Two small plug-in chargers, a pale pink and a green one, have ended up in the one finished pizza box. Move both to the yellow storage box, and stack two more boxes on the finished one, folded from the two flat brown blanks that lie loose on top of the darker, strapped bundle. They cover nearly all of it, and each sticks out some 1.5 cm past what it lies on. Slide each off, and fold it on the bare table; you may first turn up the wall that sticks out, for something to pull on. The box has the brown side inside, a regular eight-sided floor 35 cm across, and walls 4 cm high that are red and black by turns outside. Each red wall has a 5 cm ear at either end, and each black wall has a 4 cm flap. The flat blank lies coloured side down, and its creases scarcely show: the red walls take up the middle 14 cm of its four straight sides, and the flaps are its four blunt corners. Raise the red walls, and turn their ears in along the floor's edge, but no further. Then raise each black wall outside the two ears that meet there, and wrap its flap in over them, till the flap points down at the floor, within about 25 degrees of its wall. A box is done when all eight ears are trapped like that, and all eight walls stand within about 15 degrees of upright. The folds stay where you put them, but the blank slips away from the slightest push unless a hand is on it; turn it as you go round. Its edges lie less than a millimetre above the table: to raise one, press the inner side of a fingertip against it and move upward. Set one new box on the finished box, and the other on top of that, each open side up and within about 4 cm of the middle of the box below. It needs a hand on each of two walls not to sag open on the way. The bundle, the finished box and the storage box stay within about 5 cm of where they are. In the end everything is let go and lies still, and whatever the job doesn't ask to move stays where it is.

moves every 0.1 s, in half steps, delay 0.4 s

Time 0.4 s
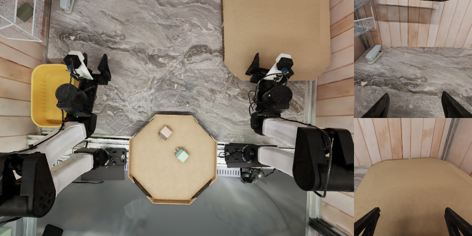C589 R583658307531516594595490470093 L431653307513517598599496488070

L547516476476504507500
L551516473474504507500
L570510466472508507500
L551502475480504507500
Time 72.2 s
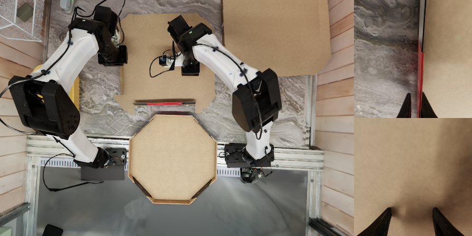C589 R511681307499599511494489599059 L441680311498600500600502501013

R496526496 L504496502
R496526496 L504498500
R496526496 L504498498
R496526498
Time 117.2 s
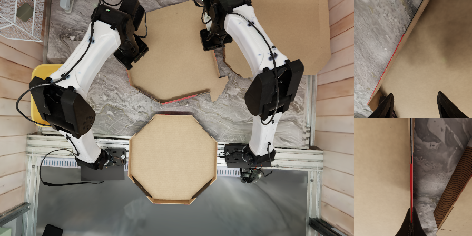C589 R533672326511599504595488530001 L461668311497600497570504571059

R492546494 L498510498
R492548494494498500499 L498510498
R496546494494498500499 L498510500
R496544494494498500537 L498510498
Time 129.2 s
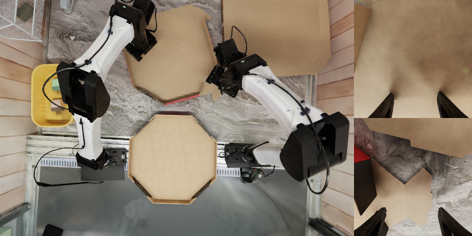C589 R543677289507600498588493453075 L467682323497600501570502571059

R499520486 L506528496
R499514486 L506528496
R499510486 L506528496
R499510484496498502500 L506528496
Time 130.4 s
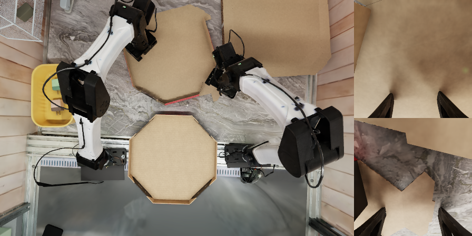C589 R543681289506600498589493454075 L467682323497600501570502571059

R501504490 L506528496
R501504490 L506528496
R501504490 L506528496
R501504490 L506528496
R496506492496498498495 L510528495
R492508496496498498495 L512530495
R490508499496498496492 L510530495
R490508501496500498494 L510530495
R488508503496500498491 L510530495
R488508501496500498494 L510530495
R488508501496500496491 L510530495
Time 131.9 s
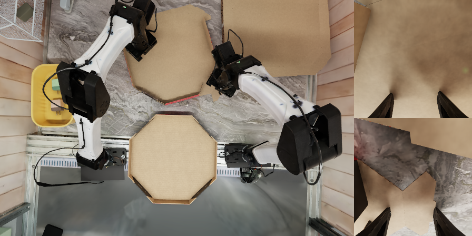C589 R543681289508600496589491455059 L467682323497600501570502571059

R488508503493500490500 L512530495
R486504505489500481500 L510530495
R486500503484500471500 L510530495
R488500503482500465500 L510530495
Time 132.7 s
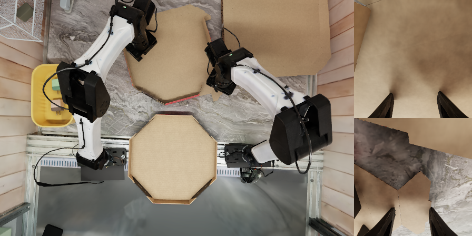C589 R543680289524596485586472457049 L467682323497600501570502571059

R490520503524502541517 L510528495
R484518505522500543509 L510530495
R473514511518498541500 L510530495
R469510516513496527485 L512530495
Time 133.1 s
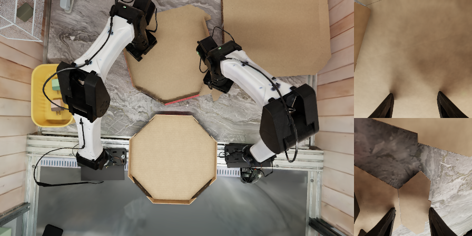C589 R543679288530594485584467458055 L467682323497600501570502571059

R463504518509496518485 L510530495
R467490518507496514490 L510530495
R471478514507496514500 L510530495
R469462518513496521500 L510530495
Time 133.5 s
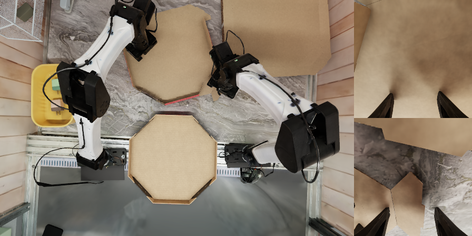C589 R544681287512599493587486453058 L467682323497600501570502571059

R463446520518498529500 L510530495
R459440524522498535495 L510530495
R455442522522498537495 L512530495
R461464522515498525489 L510530495
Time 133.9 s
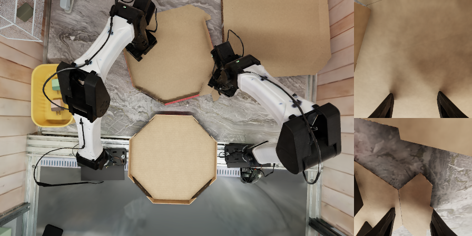C589 R543681288510599494588489454049 L467682323497600501570502571059

R471480520507498512491 L510530495
R483496513498500494485 L510530495
R493506510491500478490 L512530495
R500512506489500475482 L510530495
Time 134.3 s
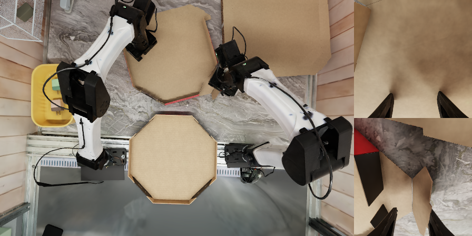C589 R540674289497600501589504455041 L467682323497600501570502571059

R512516497489502473487 L510530495
R516508497495502480485 L510530495
R514500499499502486492 L512530495
R508492504502502492491 L510530495
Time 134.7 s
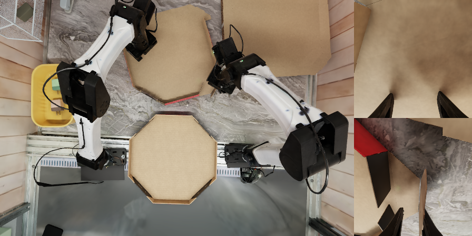C589 R538676290501600496590497456021 L467682323497600501570502571059

R502490508504502496500 L510530495
R500490508 L510530495
R500490508 L510530495
R500490508 L510530495
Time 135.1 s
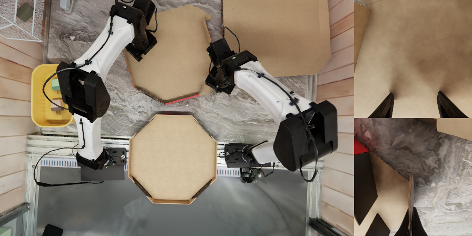C589 R540679289508599492589489455001 L467682323497600501570502571059

R498474508495500482499 L510530495
R497458510488500469499 L510530495
R489450513482500457499 L510530495
R485450513480500453499 L510530495
R483462511480500457499 L512530495
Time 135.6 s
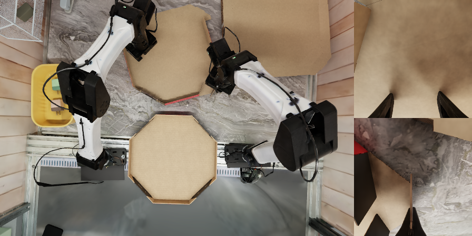C589 R540678289510599491589488456001 L467682323497600501570502571059

R485474511482502459499 L512530495
R496488504488502471527 L512530495
R506494500495500480527 L512530495
R512496493497500488520 L512530495
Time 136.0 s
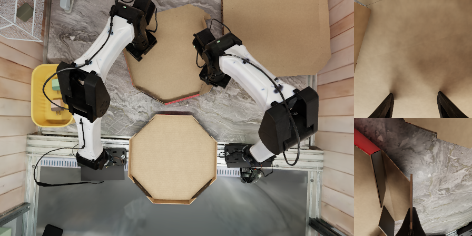C589 R535671292530593480584464459001 L467682323496600501570501571059

R512492491497502490500 L512530495
R510494492498502492500 L512530495
R508494494498500494500 L512530495
R504496494506500508518 L512530495
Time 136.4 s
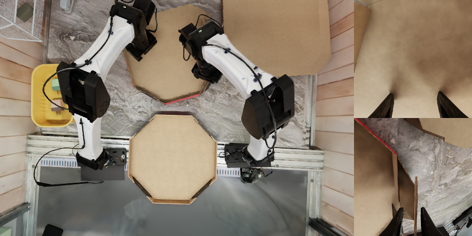C589 R533671294539589477580455461027 L467682323496600501570501571059

R500500498513500523518 L512530495
R498510500522500539528 L512530495
R487510511531500551519 L512530495
R479534523533500554510 L512530495
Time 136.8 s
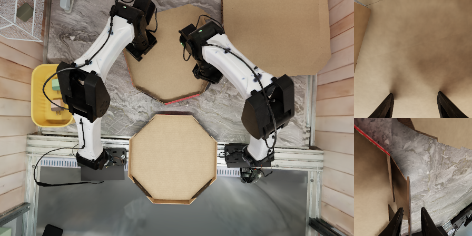C589 R534671294540588476579453461035 L467682323496600501570501571059

R472556531533498552500 L512530495
R468552532526496541500 L512530495
R464532536522496531500 L512530495
R464512538517498521500 L510530495
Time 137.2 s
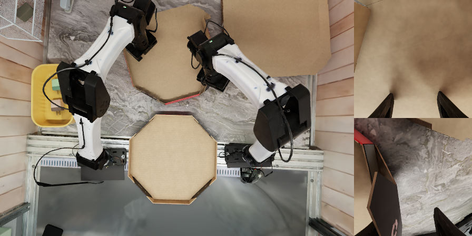C589 R537673289528595483584468457063 L467682323496600501570501571059

R458494538513498517500 L510530493494502496500
R454486538511498515500 L510528493494502498500
R460482532507498514500 L508528494494502498500
R463482524505498510492 L508528494
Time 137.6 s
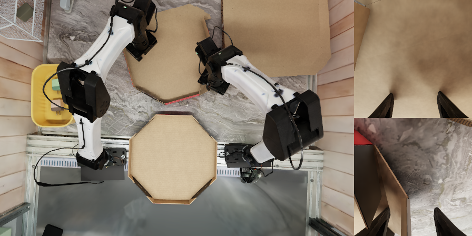C589 R536680290517598489587480455063 L467682323496600502570501571059

R469486512500498508492 L508528494
R472488507498500506500 L508528494
R472488509498500506500 L508528494
R472488509500500508500 L508528494494502498500
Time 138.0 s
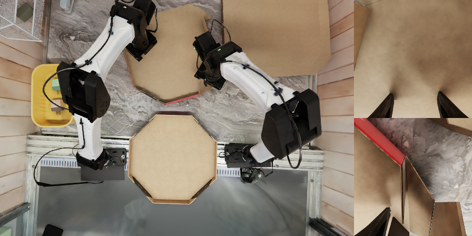C589 R532677296513599494588486455060 L467682323496600502570501571059

R471490512500500508500 L508528494
R471494512500500508500 L508528494
R473496511500500508500 L508528494
R476500507500500508500 L508528494
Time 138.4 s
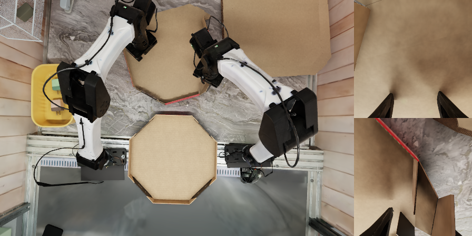C589 R529675297514599493588485455056 L467682323496600502570501571059

R480500505502500508500 L508528494
R482500505502500508500 L508528494
R482500505502500508500 L508528494
R482502507502498508500 L508528494
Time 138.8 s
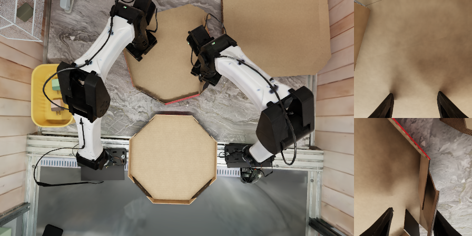C589 R528674297514599493588484455056 L467682323496600502570501571059

R484500507502498508500 L508528494
R486500507502498508500 L508528494
R490500507 L508528494
R494500504 L508528494
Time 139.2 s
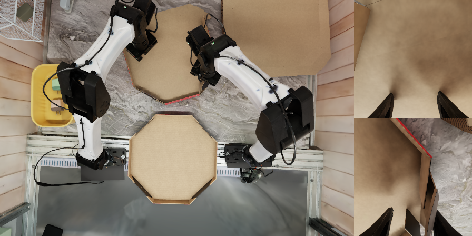C589 R527674297513599493588485455056 L467682323496600502570501571059

R496500504 L508528494
L508528494
L508528494
L508528494
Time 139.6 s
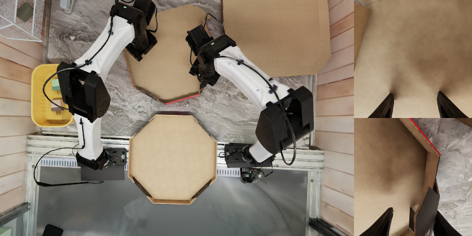C589 R526674298510599493588488455056 L467682323496600502570501571059

L508528494
L508528494
L508528494
L508528494
L508528494
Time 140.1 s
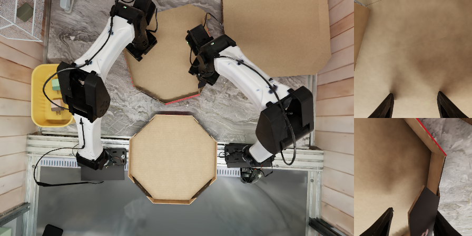C589 R525674298509599494589489455056 L467682323496600502570501571059

L508528494
R506454500 L508528494
R506404502500496498500 L508528494
R508396502 L508528494
R514408493 L508528494
R548442465496498496500 L508528494
R575458448494500494500 L508528494
R581466448 L508528494
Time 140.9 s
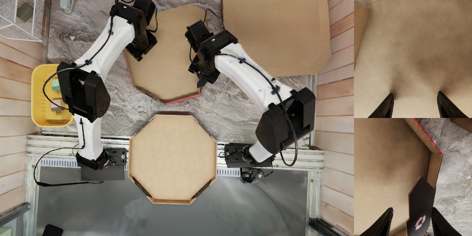C589 R524666301508600496589491456056 L467682323496600502570501571059

R556500467 L508528494
R519538489 L508528494
R494570502500500498495 L508528494
R485580513502500498495 L508528494
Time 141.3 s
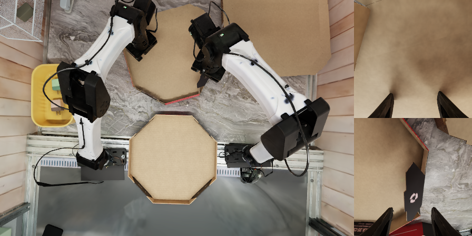C589 R530659296509599494590489458056 L467682323496600502570501571059

R481576515 L508528494
R483558513 L508528494
R491548510504502500493 L508528494
R496542506502504500493 L508528494
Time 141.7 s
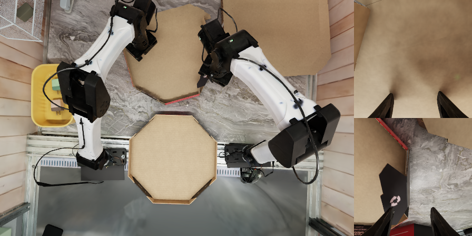C589 R532666295510599493590488457051 L467682323496600502570501571059

R500540502 L508528494
R502532498 L508528494
R502530498498504498489 L508528494
R500526498498504498489 L508528494
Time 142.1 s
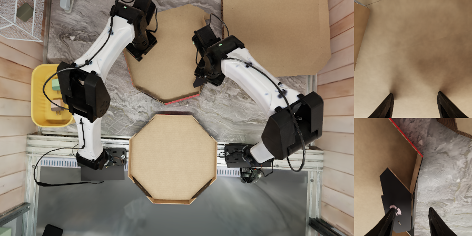C589 R529674297510599494590489459045 L467682323496600502570501571059

R500522496498504498494 L508528494
R504516492498504498492 L508528494
R505512490498504498492 L508528494
R507508488498504496489 L508528494
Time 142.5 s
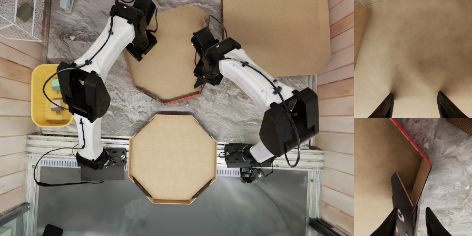C589 R529677298509599495590490458034 L467682323496600502570501571059

R509504488498504498492 L508528494
R509498488498504498487 L508528494
R507494488498504502491 L508528494
R505492490498504502483 L508528494
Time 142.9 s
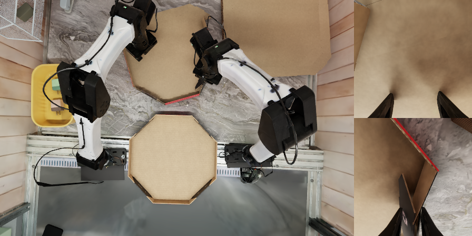C589 R529678298510599495590489458025 L467682323496600502570501571059

R502494494500502504487 L508528494
R496494496500502506495 L508528494494502498500
R496494498502500506495 L508528494494502498500
R496494498502500506495 L508528494494502498500
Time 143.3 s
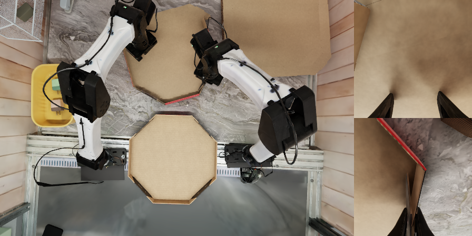C589 R531678296514599493589484457006 L467682323496600502570501571059

R496494498502500506495 L508528494
R496494498500500506495 L508528494494502498500
R496494498 L508528494494500498500
R496494498 L508528494
R496494498 L508528494494502498500
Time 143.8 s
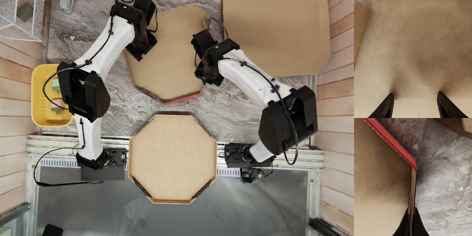C589 R531678296513599494589485457005 L467682323496600502570501571059

R496494498 L508528494494502498500
R496494498 L508528494494502498500
R496496498 L508528494494502498500
R496496498 L508528494494500498500
R496496498 L508528494494502498500
R496496498 L508528494494502498500
R496496498 L508528494494502498500
R496498498 L508528494494502498500
R496498498 L508528494
R496498498 L508528494
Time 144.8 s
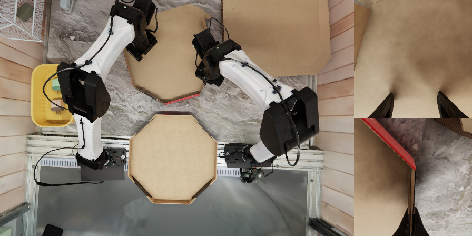C589 R531678296512599494589487456005 L467682323496600502570502571059

R496498498 L508528494494500498500
R496498498 L508528494494500498500
R496498498 L508528494494502498500
R496498498 L508528494494502498500
L508528494
L508528494494502498500
L508528494494502498500
L508528494
R498488498 L508498494494500498500
R500478500 L508468494494500498500
R500470500 L510448495
R499478512500488500495 L508422494
R503492526502478496495 L506398492
R510504536506474492495 L502386492
R512514547507468488495 L495408488
R515526553505464482495 L491442478
